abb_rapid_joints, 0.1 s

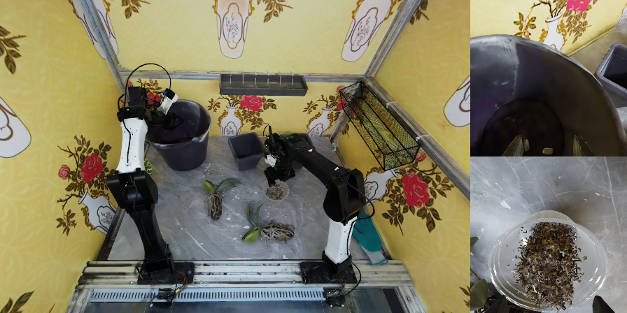R joints 27 113 101 -79 -1 5, 330 -136 131, -1 0 -100, 37 -93 0, 65. L joints 11 117 129 -56 39 30, 523 295 322, 65 -52 -55, -61 -79 2, 40. Camera -141 67 857, 65 -2 -76, -1 -100 2
T_ROB_R: MoveAbsJ [27.5,112.5,100.6,-78.9,-0.6,5.5], vmax, fine, tool0;
T_ROB_R: g_MoveTo 64.9;
T_ROB_L: MoveAbsJ [10.7,117.4,129.1,-56.2,39.2,30.1], vmax, fine, tool0;
T_ROB_L: g_MoveTo 39.6;

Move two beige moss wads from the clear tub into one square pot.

T_ROB_R: MoveAbsJ [27.5,112.6,100.6,-79.0,-0.6,5.5], vmax, fine, tool0;
T_ROB_R: g_MoveTo 64.0;
T_ROB_L: MoveAbsJ [10.6,118.0,129.9,-56.5,39.4,30.3], vmax, fine, tool0;
T_ROB_L: g_MoveTo 40.4;
